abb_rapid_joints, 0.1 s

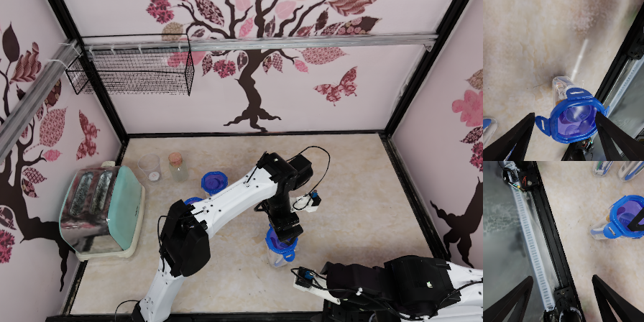R joints 85 47 52 -66 6 11, 35 -109 188, 14 47 -87, 95 -30 -1, 83. L joints -52 123 119 -84 13 18, 226 -52 152, -15 -16 -98, -93 -31 19, 86. Camera -125 51 882, 64 1 -77, -1 -100 -2
T_ROB_R: MoveAbsJ [85.1,47.4,52.0,-65.6,6.1,10.7], vmax, fine, tool0;
T_ROB_R: g_MoveTo 83.5;
T_ROB_L: MoveAbsJ [-52.0,123.2,119.1,-83.9,13.0,18.2], vmax, fine, tool0;
T_ROB_L: g_MoveTo 85.6;

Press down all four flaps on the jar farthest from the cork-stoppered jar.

T_ROB_R: g_MoveTo 82.3;
T_ROB_L: MoveAbsJ [-52.3,123.8,119.1,-84.5,14.6,18.4], vmax, fine, tool0;
T_ROB_L: g_MoveTo 85.5;
